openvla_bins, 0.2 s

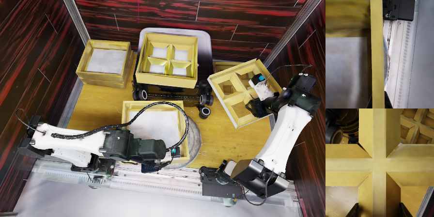R 363 -16 727, -15 -4 99, 93 -34 12, 45. L -4 202 695, 50 39 77, 5 88 -48, 8. Camera 914, 1 -46 -89

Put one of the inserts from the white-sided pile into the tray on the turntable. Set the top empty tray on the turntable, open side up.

123 132 125 128 126 124 92 135 131 140 126 132 134 0
